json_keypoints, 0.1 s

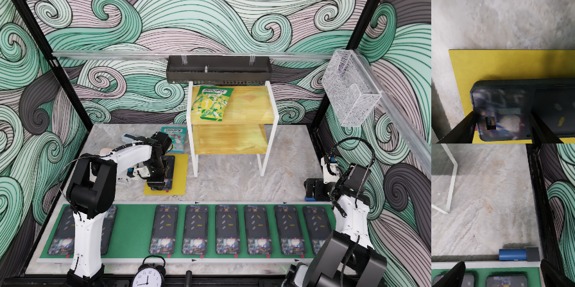R 314 -433 142, 69 1 -72, 0 -100 -1, 90. L 394 160 25, 5 0 -100, 100 0 5, 58. Camera -130 -60 887, 65 -1 -76, 0 -100 1
{"right": {"points": [231.6, -433.7, 228.7, 314.3, -377.8, 142.5, 314.3, -487.4, 141.0]}, "left": {"points": [388.5, 159.8, 144.8, 432.9, 160.5, 26.6, 355.0, 160.3, 23.1]}}

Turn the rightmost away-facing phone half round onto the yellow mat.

{"right": {"points": [231.7, -433.8, 228.7, 314.4, -377.7, 142.6, 314.6, -487.2, 141.1]}, "left": {"points": [388.8, 159.9, 141.4, 440.3, 159.4, 23.7, 348.8, 159.2, 19.3]}}
